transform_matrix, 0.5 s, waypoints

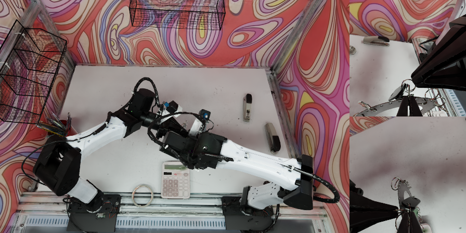R 206 -67 237, 72 -1 -69, -24 -94 -24, 1. L 225 -38 220, -22 -94 -26, -96 15 25, 1. Camera -123 -5 932, 50 0 -87, 1 -100 1
right matrix: 0.645 -0.244 0.724 0.206 -0.342 -0.940 -0.013 -0.067 0.684 -0.239 -0.689 0.237; gripper: 0.001
left matrix: 0.199 -0.956 -0.218 0.225 -0.305 0.151 -0.940 -0.038 0.931 0.253 -0.262 0.220; gripper: 0.001

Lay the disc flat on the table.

right matrix: 0.648 -0.236 0.724 0.207 -0.336 -0.942 -0.006 -0.066 0.683 -0.240 -0.689 0.236; gripper: 0.000
left matrix: 0.199 -0.956 -0.217 0.225 -0.305 0.150 -0.940 -0.038 0.931 0.253 -0.262 0.220; gripper: 0.000
